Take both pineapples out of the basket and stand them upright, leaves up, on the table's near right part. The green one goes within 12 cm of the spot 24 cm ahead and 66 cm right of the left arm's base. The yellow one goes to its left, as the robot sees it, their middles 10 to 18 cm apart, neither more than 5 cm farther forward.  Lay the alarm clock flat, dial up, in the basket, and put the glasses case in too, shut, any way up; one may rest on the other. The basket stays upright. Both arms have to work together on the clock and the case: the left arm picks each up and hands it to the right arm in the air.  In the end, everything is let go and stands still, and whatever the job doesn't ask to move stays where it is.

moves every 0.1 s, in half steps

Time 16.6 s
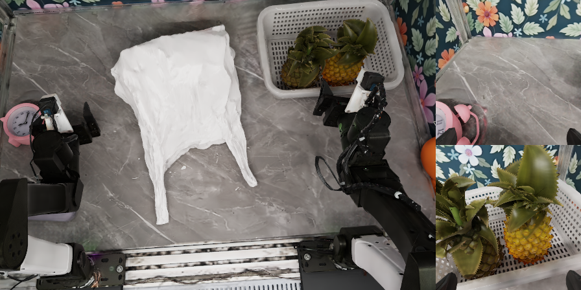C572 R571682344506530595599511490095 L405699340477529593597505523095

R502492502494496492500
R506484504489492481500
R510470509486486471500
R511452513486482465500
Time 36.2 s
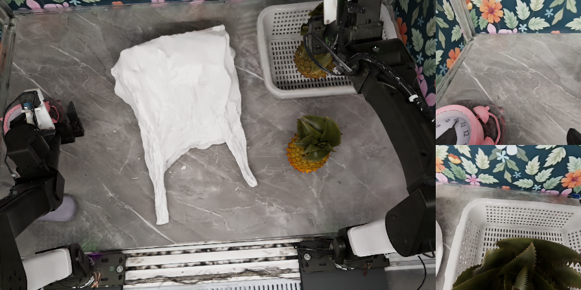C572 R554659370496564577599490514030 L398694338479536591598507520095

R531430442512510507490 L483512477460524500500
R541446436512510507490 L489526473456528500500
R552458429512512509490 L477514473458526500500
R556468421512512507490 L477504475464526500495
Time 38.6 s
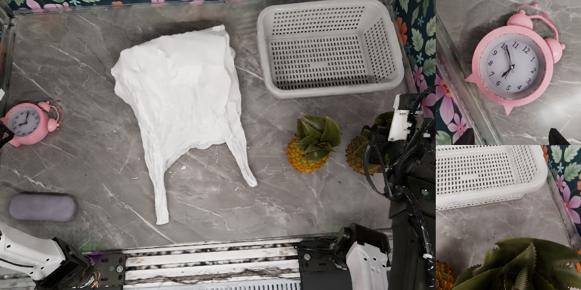C572 R588680317513567573599493488030 L367699325508594533593506463065

R501502516522496499490 L490506471480508495500
R499494518522496499490 L494506470482506495500
R499488518522496499490 L495506474484504495500
R499488516520494499490 L495504478484504495500
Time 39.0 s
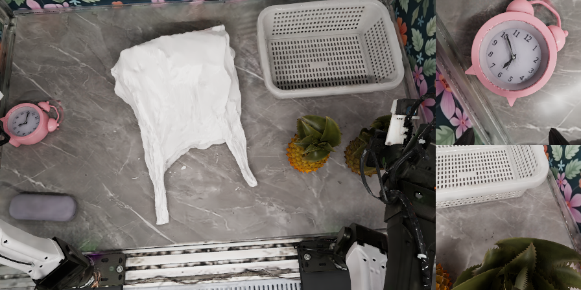C572 R589684317514565574599493488030 L365699323508596527591504459065

R499494514518496499490 L495504480486504495500
R497500512516496499490 L495504480486504495500
R496506508514496501490 L495504478486502495500
R496506506512496501490 L497504480488502493500
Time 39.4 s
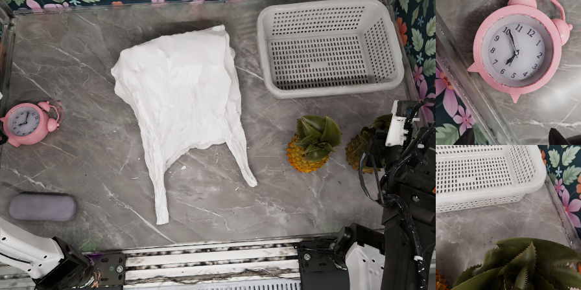C572 R590684318515561578599492488030 L363699323508597523590503457065

R496502506510496503490 L499502482490500493500
R496500508508496502490 L501502482492500494500
R494500506508496502490 L503502484492500494500
R494500506508496502490 L503502484494500494500
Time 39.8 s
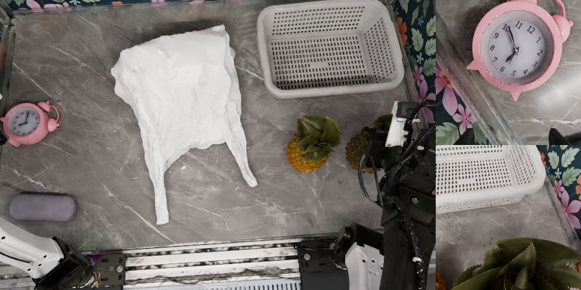C572 R590684318515560578599492488030 L363699322508597522590502456065

R494500506508496502490 L503502484494500494500
R494500504506496502490 L503502488494500496500
R494500504 L502502492
R496500502 L504500498
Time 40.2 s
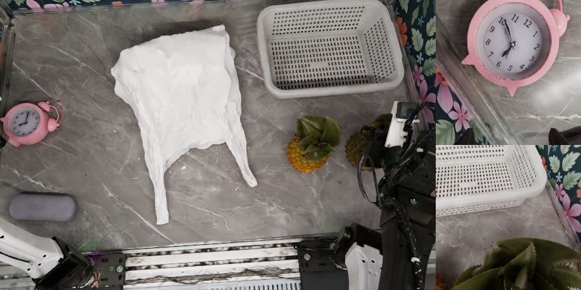C572 R589684318514558580599492489030 L363700320510598519590500457065

hold
hold
hold
hold
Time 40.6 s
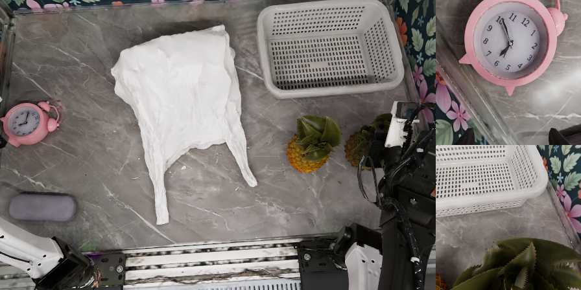C572 R589684318513558580599493489030 L363700320510598519590499457065

hold
hold
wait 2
R500500498500500500531 L500524504
R500500498500500500531 L502546506
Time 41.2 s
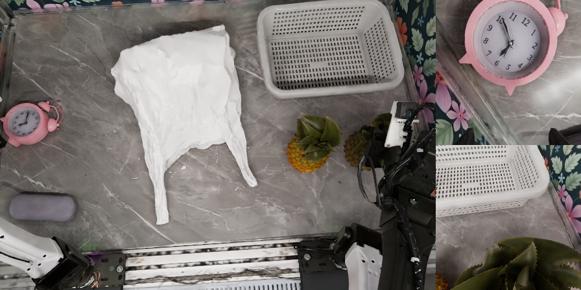C572 R589684319512558581599493490046 L363700320510598519590499457065

R500474494500500500540 L506574508
R501448488498502500537 L507592510500502498500
R501418486500502498530 L507586514
R499400488502502498512 L503568516
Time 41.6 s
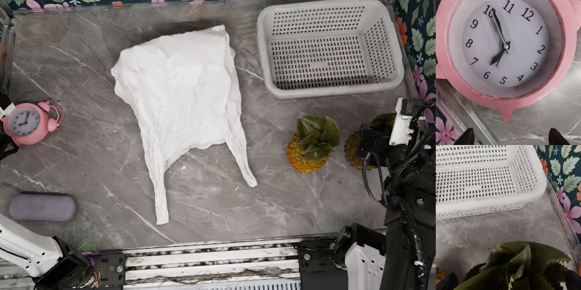C572 R589677318512558581599494490094 L365712321512598517589497455065

R499414484 L501550516
R497438482 L501534514
R499454484494500500500 L504528508
R499466488492500500500 L506524504
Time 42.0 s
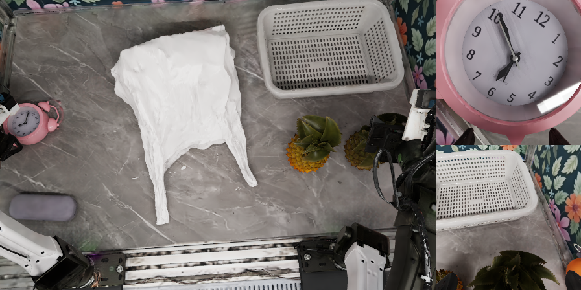C572 R589665316513556582599493489094 L364716323510598519589500455065

R499470490492500500500 L508522500
R500474492 L510522499
R500476494 L510520497
R502476494 L512520495
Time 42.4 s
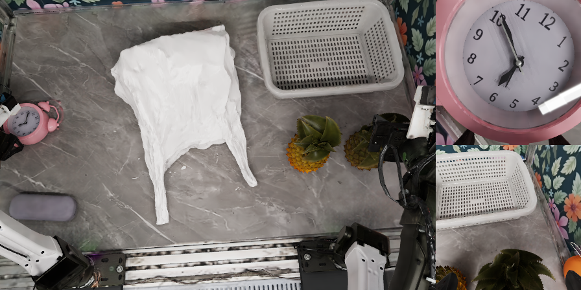C572 R588662315512558581599494489094 L364717323510598520589500455065

R502476496 L510520495
R502474496 L510520495
R502476498 L510520497
R502482498 L510518495
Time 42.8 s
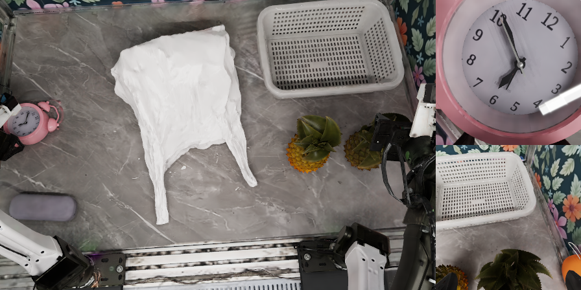C572 R588660315512558581599494489094 L364718324510598520589500455065

R502488498 L512516495
R502490498 L512514493
R504488500 L512514495
R504488500 L508512494498498498460
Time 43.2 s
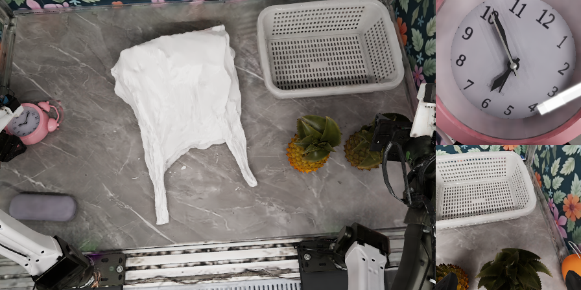C572 R588659315512559580599494489094 L365720323510598519589499455056

R504490500 L504506498498498498460
R502494500 L502502500500498500460
L500502500500500500474
L500500500500500500485
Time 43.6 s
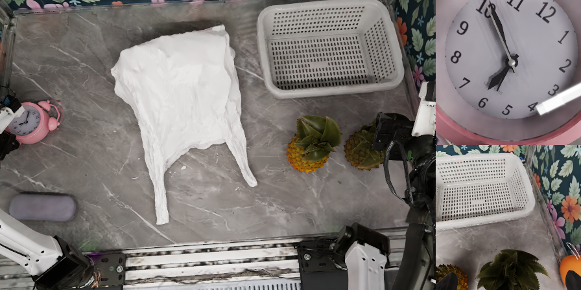C572 R588658315513558580599493489094 L365720323511598519590499456011

L500500500500500500490
L500500500500500500490
L500500500500500500490
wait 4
L502478500
L502454500
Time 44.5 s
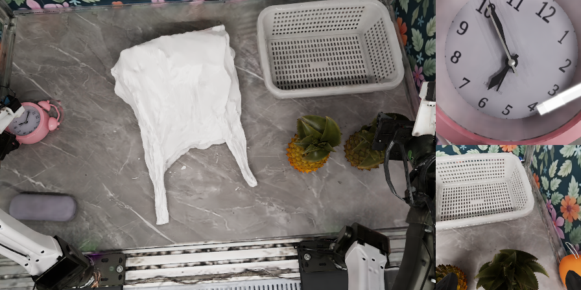C572 R588658315513558580599493489094 L365720323511598519590499456011

L508426502502502498490
L512398507
L509396511508502500490
L519386513512502501490
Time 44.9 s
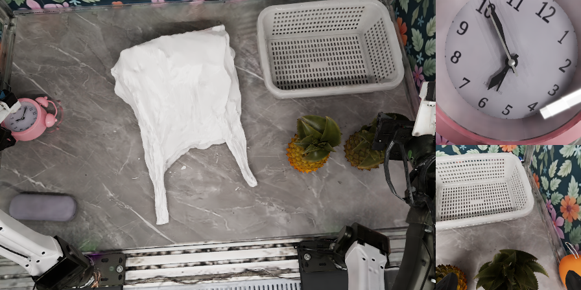C572 R589658315513558580599493489094 L366712323512598517589497455011

L529386512512504497490
L537384512512504495490
L543380514516504493490
L547376513516504493490
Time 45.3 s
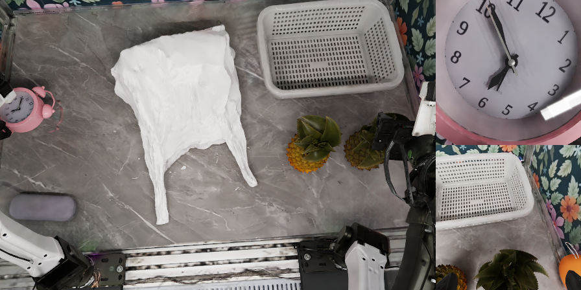C572 R589658315513558580599493489094 L370701324513597519588497454011

L551376511517504491490
L542400510514502493490
R484492501502498508500 L544400508515502491490
R466486504503496514500 L546398506515502491490
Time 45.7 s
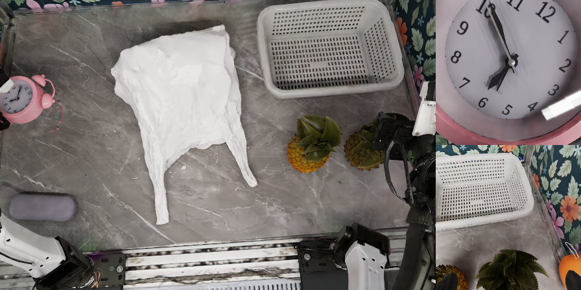C572 R588657315512558580599494489094 L376690326517596522588496452011

R454480506505494520500 L550382511519504491490
R462488504503496518500 L542396508518504493490
R460486502503498522500 L546396504518504493490
R448482503502496528500 L550396503517504491490
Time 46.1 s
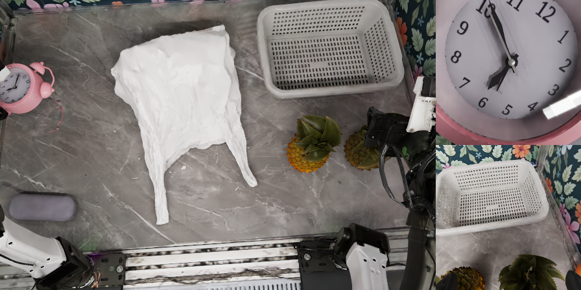C572 R581654316504556582600502494094 L380679327519595525587495450011

R434474506504494532500 L558386507517504491490
R428470506504494536500 L572384510519504491490
R427474508504496540500 L582392504519504489490
R434478506502498538500 L582404500519504489490
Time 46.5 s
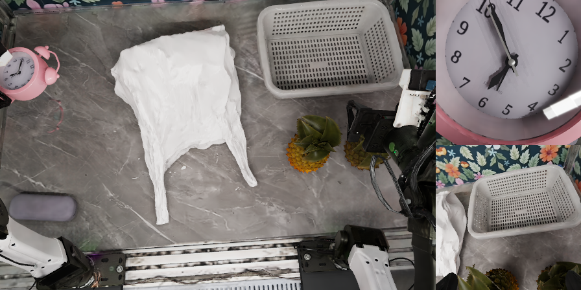C572 R568649317488553584598518502094 L389668330523593528585495448011

R435480509504500538500 L588418499519504487490
R435476513506500536500 L592428503519502489490
R435472517508500536500 L598434505521502489490
R435476521510500537496 L602444505521502489490
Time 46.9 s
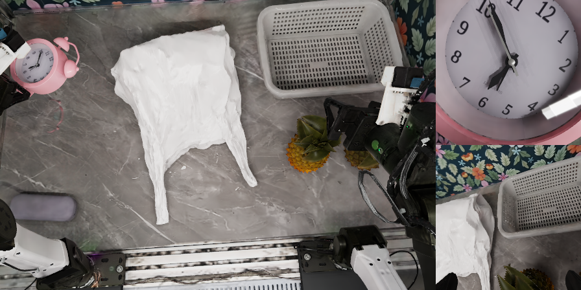C572 R558647317476551583594532507094 L401662330527592530583493445011

R435480523510502537500 L598452509521502489490
R433484522510502537500 L595454515523500489490
R457494520506504528500 L565458516521498491490
R459496522506504528500 L565456516523498491490
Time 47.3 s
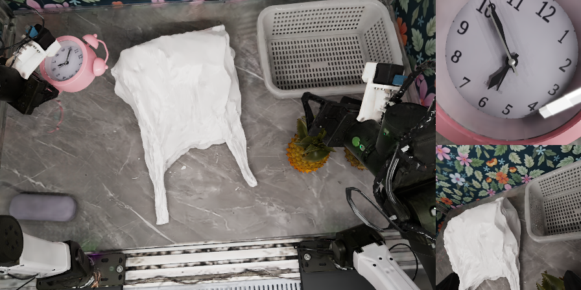C572 R546644319464543583587548513091 L417661331531590531581492443010

R451494521506502530500 L569454518523498489490
R435494521508498532500 L585454517525500489490
R449494517507500526500 L567454514523502491490
R453492520508502528493 L565452516525500491490
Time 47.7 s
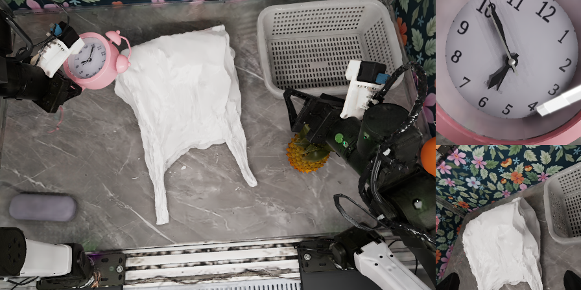C572 R537644321457537582580558516090 L429660332535588533580490441010

R447488519508502530493 L565450520525498491490
R433490518510498535500 L581450520525500491490
R451492517509500526500 L563452517524500493490
R453490520508500528500 L557450519524498493490
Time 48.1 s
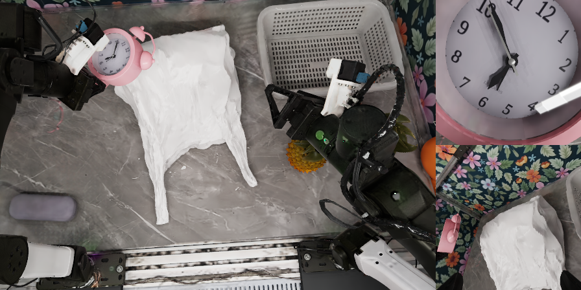C572 R527644323450530581572567519085 L441658333539585535578489438010

R447484517510500533500 L559450521526496493490
R431484514512496537500 L575448524526496491490
R449484511510498529500 L561450519526498493490
R451482513510500531493 L557446521526496491490
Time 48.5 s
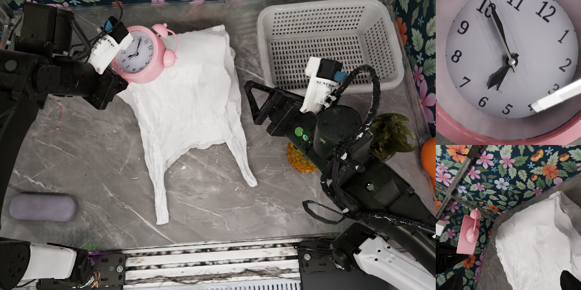C572 R517644325445522580563574523083 L452658334541584536577490437010

R449478515510500533493 L559446525526496491490
R437482513510496535495 L569444526528498492490
R451488511508498528500 L561446523526500491490
R462484508508498528500 L549448529525496491490
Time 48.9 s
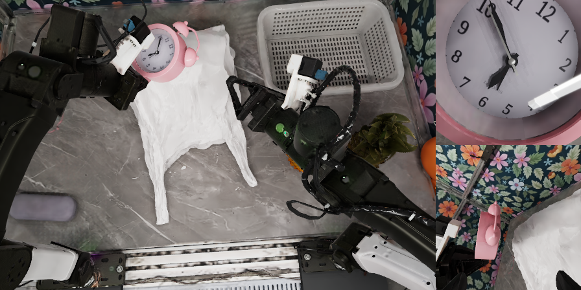C572 R508644326440515579554580526078 L462656334543582538576491435010

R470480506511500527500 L540450532525494491490
R470484504509498525500 L540450534525496491490
R472492502507498520500 L540448532525498491490
R478494503505500516500 L534446534525498491490
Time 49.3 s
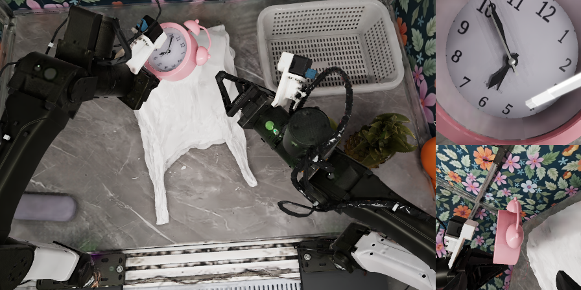C572 R502641328438505578545584530078 L468656334543581540576491436010

R484496501505500514500 L526446533525496491490
R488498501503500512500 L522444531525496489490
R488500501503500512500 L522446529523498491490
R486504499501500510500 L524446529523498491490
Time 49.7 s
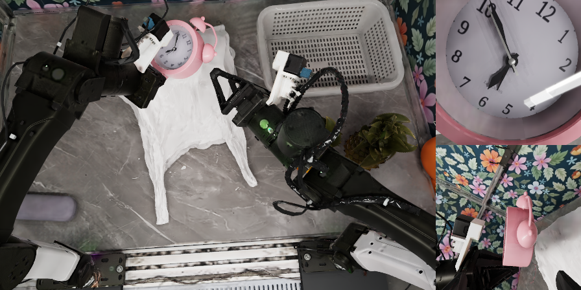C572 R500640328437501578540586531078 L471656335544580541576491436010

R486506499501500510500 L524446529523500491490
R492506498502500508500 L519446527523498491490
R498506498502500506500 L513446527523498491490
R502506498 L509446526523498491490
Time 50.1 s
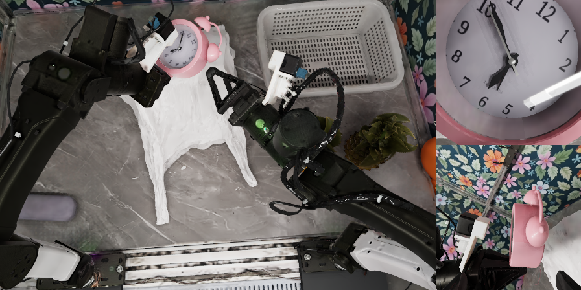C572 R498639328437499578537587532078 L473656336544580541576491436010

R502510498 L507446526523498491490
R500512498 L507446524522498493490
R500514498 L507448524522498493490
R500512498 L507452520520500493490
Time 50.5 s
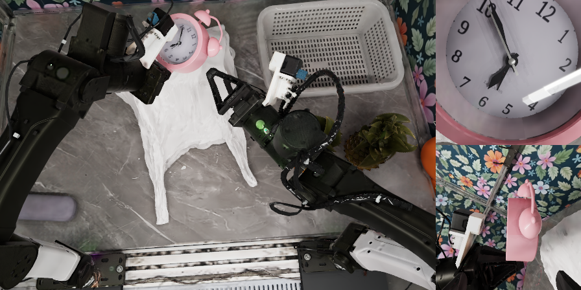C572 R498640328437498578537587532078 L474653338545577545576493436010

R500506498 L503464514514500495490
L502476506508500496490
L498484500
L498492498
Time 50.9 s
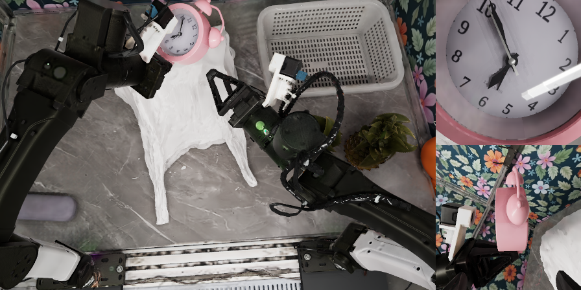C572 R498640328437498578536587532078 L474650339547574549576494436010

L496496496
L496496496
L496496496
L498498496
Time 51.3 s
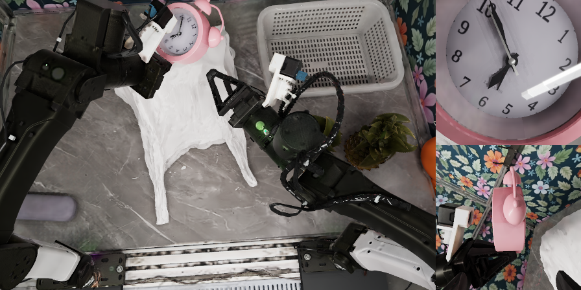C572 R498641328437498578536587532078 L474649339547573549576494436010

hold
L498504498
L498504498
L500504498
L500504498
L500504498
L498504498
L500504498
R483498517502502498500 L500504498
R468496534 L500504498
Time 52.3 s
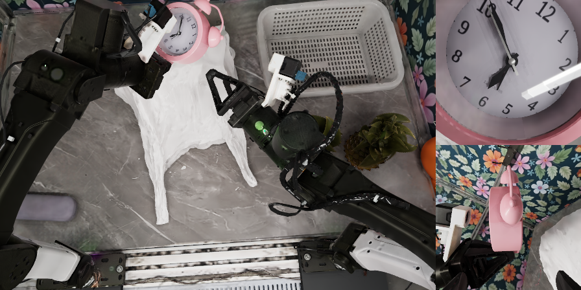C572 R497642329437499578538587531078 L474649339547573549576495436010

R453490552 L498504498
R453470554508502502500 L498504500
R463454546514502507500 L500504498
R472452539514502507500 L500504498
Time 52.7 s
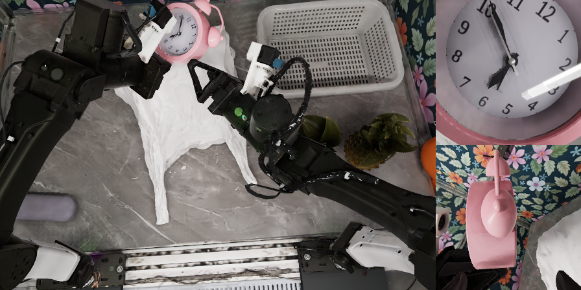C572 R490645336437502578539587530078 L474649339547573549576495436010

R478458533512502505500
R480460531510502505500
R484464529510502505500
R491468526510502503500
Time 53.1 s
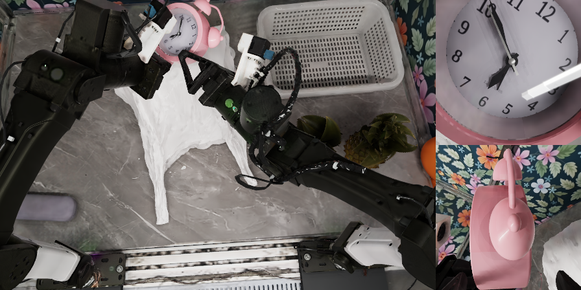C572 R486643339437500578539587531078 L474649339547573549576494436010

R493472524508502502500
R493470524508502502500
R493470526508502502500
R493472528508502502500
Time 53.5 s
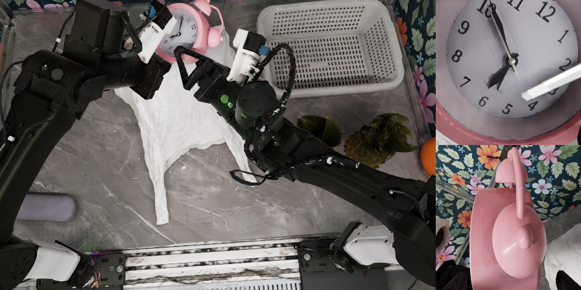C572 R484642341437500578539587531078 L474649339547574549576494436010

R497474522508500502500
R499474518508500502500
R501472512508500502500
R501472512508500502500
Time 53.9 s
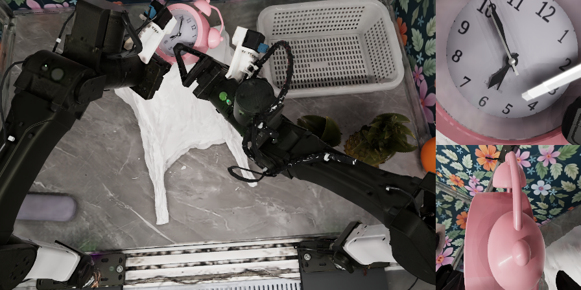C572 R484643342438500578539587531078 L474649339547574549576494436010

R501472510508500502460
R501472510508500502460
R502476508508500502460
R502486508504502502460
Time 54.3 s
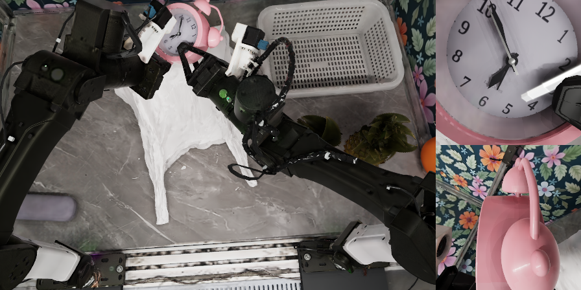C572 R483641343437499578538586533042 L474649339547573549577495436010

R502488506504502502460
R502488504504502502460
R504488504
R504490502 L502502496
R504490502 L502502496
R504492502 L500504496
R504492502 L500504496
R504492502 L500504496
R504492502 L500504496
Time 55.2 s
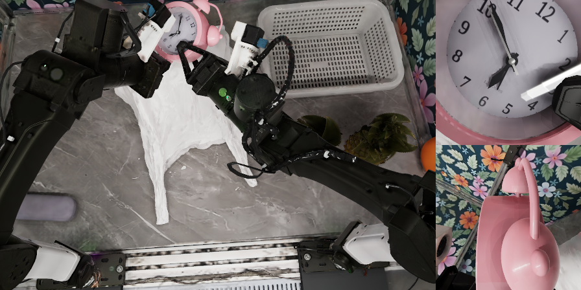C572 R483640343437498577538586533042 L474649339547573550577495436010

R502492502 L500504496
R502492502 L500504496
R504492502 L500504496
R502492502 L500504496
R502494502 L500504496
R502494502 L500504496
R502494500 L500504496
R502494500 L500504496
R502494500 L502504496
R502494500 L500504496498502500528
R502494500 L500504496498502500528
R502496500 L502502498500500500523
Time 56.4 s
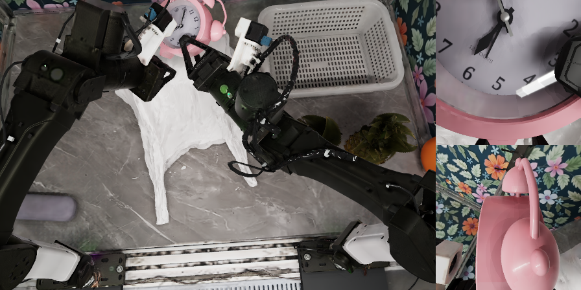C572 R485638345440495579537586534042 L474650338547575547576493435036

R492514492496494496490 L499494510
R489526489492492494490 L499492516506496498500
R489526489492492492490 L497492516506496498500
R489526489492492492490 L497492516506496498500
